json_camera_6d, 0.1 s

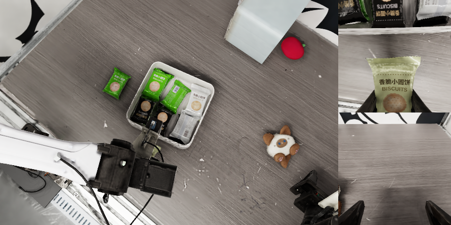R 390 183 687, 58 -51 63, 75 63 -18, 85. L -71 126 694, 8 9 99, 90 43 -11, 39. Camera 763, 0 -24 -97
{"right": {"position": [0.390, 0.183, 0.687], "rotation": [0.307, -0.581, -0.754, 0.755, 0.631, -0.179], "gripper": 0.085}, "left": {"position": [-0.071, 0.126, 0.694], "rotation": [0.438, -0.898, 0.047, 0.896, 0.431, -0.109], "gripper": 0.039}}

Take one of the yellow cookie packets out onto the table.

{"right": {"position": [0.390, 0.183, 0.687], "rotation": [0.307, -0.581, -0.754, 0.755, 0.631, -0.179], "gripper": 0.085}, "left": {"position": [-0.072, 0.127, 0.708], "rotation": [0.422, -0.906, 0.021, 0.902, 0.418, -0.104], "gripper": 0.036}}
